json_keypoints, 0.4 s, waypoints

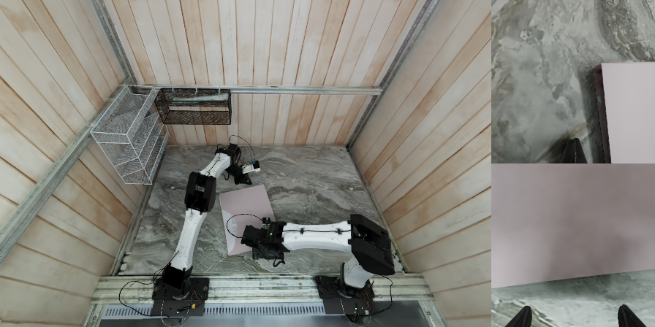R 119 -15 37, 15 2 -99, 1 -100 -2, 69. L 470 41 14, -9 -62 -78, -97 -11 20, 0. Camera -126 72 876, 65 -1 -76, -1 -100 1
{"right": {"points": [100.3, -18.2, 155.2, 118.2, 29.3, 37.6, 118.8, -59.8, 35.6]}, "left": {"points": [481.0, 115.7, 107.3, 460.2, 39.8, 16.3, 479.7, 41.9, 12.2]}}

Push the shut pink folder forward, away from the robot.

{"right": {"points": [97.5, -20.9, 149.4, 107.6, 24.8, 30.2, 125.2, -63.1, 31.7]}, "left": {"points": [475.8, 111.5, 109.5, 452.7, 34.6, 19.8, 472.2, 36.5, 15.5]}}
